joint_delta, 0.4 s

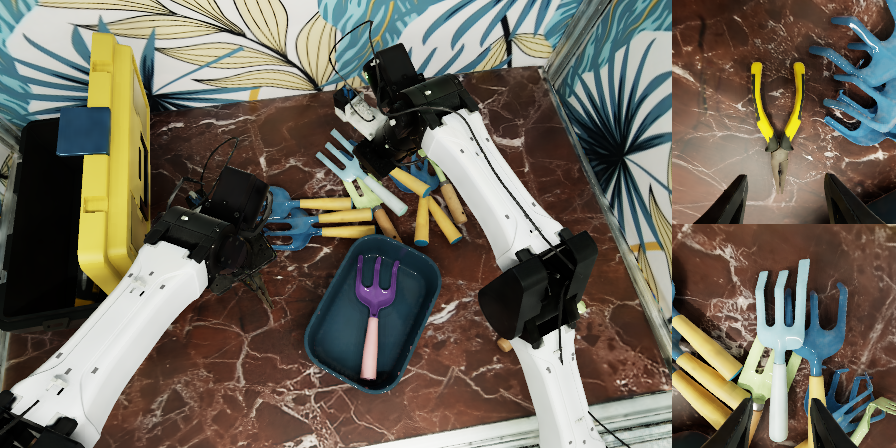R joints 16 144 147 -72 -5 -19, 535 -130 108, 30 17 -94, 60 -80 4, 43. L joints -29 115 93 -56 -7 -54, 389 114 83, 23 -1 -97, 41 -91 10, 54. Camera 145 1 757, 39 -6 -92, -16 -99 0

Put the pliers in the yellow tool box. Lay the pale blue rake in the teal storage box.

R500570510502504520501 L503581523496501490501
